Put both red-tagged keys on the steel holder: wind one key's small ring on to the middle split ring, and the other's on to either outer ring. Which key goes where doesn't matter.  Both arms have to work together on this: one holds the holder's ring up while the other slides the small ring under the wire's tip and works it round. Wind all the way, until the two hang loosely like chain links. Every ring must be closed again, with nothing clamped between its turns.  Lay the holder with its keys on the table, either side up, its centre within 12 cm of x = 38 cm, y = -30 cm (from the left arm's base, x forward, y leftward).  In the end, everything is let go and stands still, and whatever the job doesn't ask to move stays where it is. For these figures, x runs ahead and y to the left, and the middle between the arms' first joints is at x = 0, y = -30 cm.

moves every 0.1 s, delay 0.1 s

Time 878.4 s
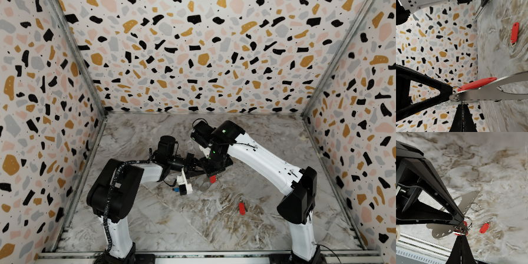C550 R517679350496600509590499543002 L515681352598507480493600505002

R499504502 L500503502
R500502501 L500502501
hold
hold
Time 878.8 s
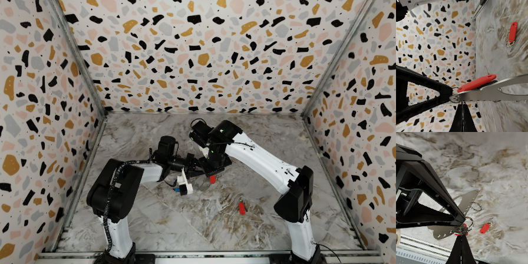C550 R516679350498600508590499543002 L515682353598509482492600503002

hold
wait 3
R500501501 L500501500
R500502501500499500500
R500503501501498500500 L500502500
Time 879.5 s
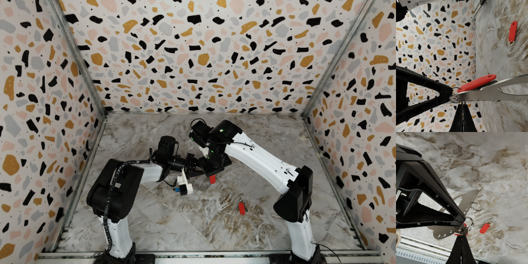C550 R516679350498600508590498543002 L515682353598509482492600504002

R501504501 L500504500
R501506500501497500500 L500505500
R501507500500496500500 L500506499
R502506499500496500500 L500505499
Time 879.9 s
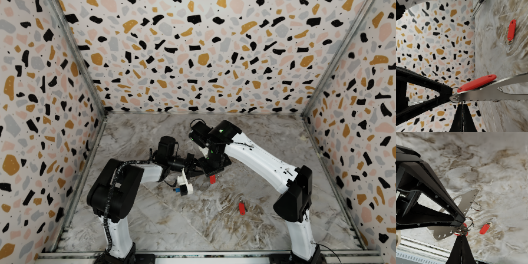C550 R516681351499600508590498543002 L515683353598510483491600504002

R502503499500496500500 L500502499
R503503499500497500500 L500502498
R503502498 L500501498
R502502498 L500501498
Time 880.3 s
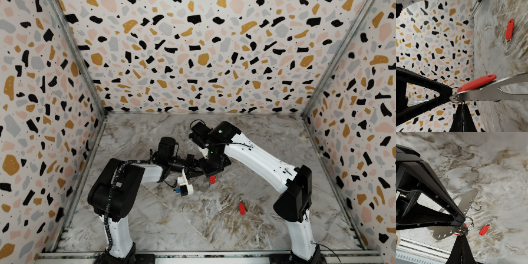C550 R516681351499600508590498544002 L515684354598510484491599504002

R503501498 L500500498
R503500498 L500499498
R502499498 L500498498
R502497498 L500497498
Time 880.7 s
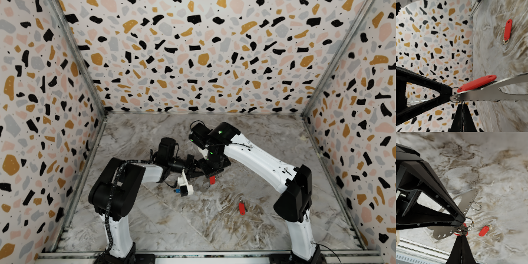C550 R516682351499600508589498545002 L515685354598510484490599503002

R502497498 L499496498
R502498498 L499497498
R502499498 L500498498
R501499498 L500499498
